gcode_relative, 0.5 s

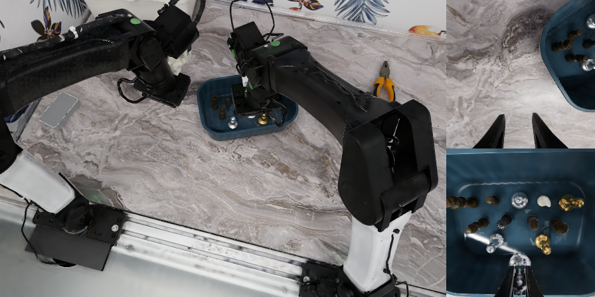R 336 -17 86, 19 10 -98, 42 -91 -2, 12. L 298 167 121, 20 1 -98, -15 -99 -4, 32. Camera -49 -50 722, 39 11 -92, 25 -97 -1

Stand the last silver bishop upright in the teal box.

T1 G91 G1 X0.7 Y1.2 Z-4.3 A0.0 B0.0 C0.0 S0.0
T2 G91 G1 X0.0 Y0.0 Z-0.2 A0.1 B0.1 C0.0 S32.5
